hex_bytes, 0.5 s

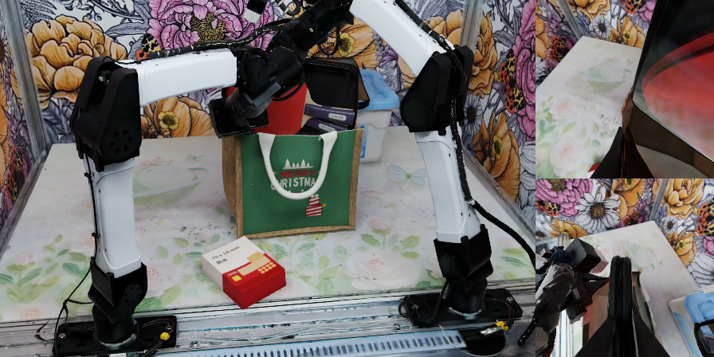R -9 369 1068, -73 66 14, 19 0 98, 15. L -79 475 1019, -32 65 69, 91 -1 42, 6. Camera 717, 0 50 86, 100 0 0

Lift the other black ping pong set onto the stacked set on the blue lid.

9408D45C27809D1901FFF7F57ED7FF8007F9804FFF
